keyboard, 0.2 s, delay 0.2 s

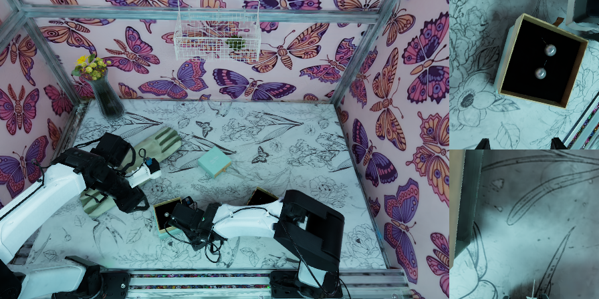R -49 834 239, -13 97 20, 83 0 55, 20. L -222 709 294, 37 93 1, 61 -24 -75, 44. Camera 851, 2 83 56, 100 -3 0

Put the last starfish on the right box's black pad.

R> x11
